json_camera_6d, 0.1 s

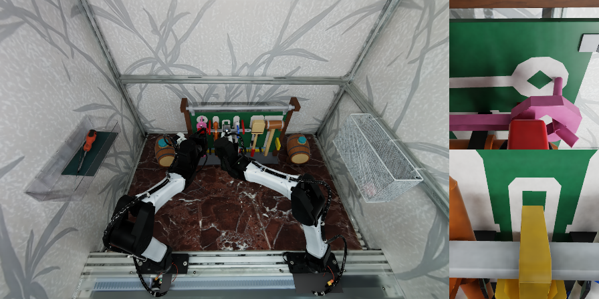R 5 -51 860, -4 -59 81, 100 -2 3, 32. L -92 -79 818, 22 -75 63, 1 -64 -77, 20. Camera 883, 1 -64 -77
{"right": {"position": [0.005, -0.051, 0.860], "rotation": [0.008, -0.810, -0.586, 0.999, -0.016, 0.035], "gripper": 0.032}, "left": {"position": [-0.092, -0.079, 0.818], "rotation": [-0.975, -0.178, 0.133, 0.012, -0.639, -0.769], "gripper": 0.020}}

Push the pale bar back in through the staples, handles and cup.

{"right": {"position": [0.005, -0.051, 0.860], "rotation": [0.008, -0.810, -0.586, 0.999, -0.016, 0.035], "gripper": 0.000}, "left": {"position": [-0.090, -0.079, 0.819], "rotation": [-0.977, -0.171, 0.131, 0.009, -0.641, -0.768], "gripper": 0.000}}
